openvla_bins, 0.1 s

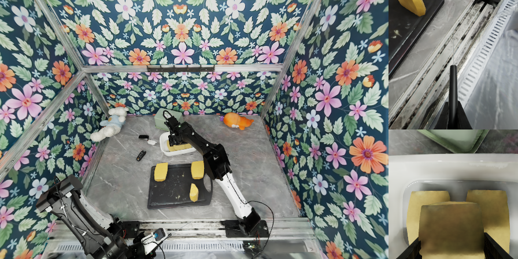R -104 81 1009, -16 32 93, 97 -14 21, 68. L -144 463 653, 57 22 79, 51 66 -55, 9. Camera 889, -1 -63 -78

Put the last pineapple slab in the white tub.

128 128 128 128 127 128 180 128 128 128 128 128 128 1
